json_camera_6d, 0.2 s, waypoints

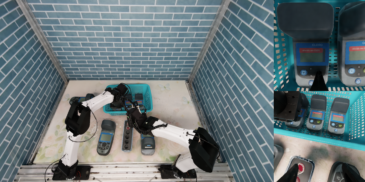R -8 169 852, -19 -6 98, 96 -19 18, 76. L -136 116 993, -2 39 92, 100 -3 4, 0. Camera 890, 1 -64 -76
{"right": {"position": [-0.008, 0.169, 0.852], "rotation": [-0.178, -0.979, -0.097, 0.965, -0.193, 0.179], "gripper": 0.076}, "left": {"position": [-0.136, 0.116, 0.993], "rotation": [-0.045, -0.921, 0.388, 0.999, -0.034, 0.035], "gripper": 0.000}}

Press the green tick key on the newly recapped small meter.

{"right": {"position": [-0.008, 0.169, 0.852], "rotation": [-0.178, -0.979, -0.096, 0.965, -0.193, 0.179], "gripper": 0.076}, "left": {"position": [-0.135, 0.117, 0.996], "rotation": [-0.043, -0.921, 0.386, 0.999, -0.031, 0.036], "gripper": 0.000}}
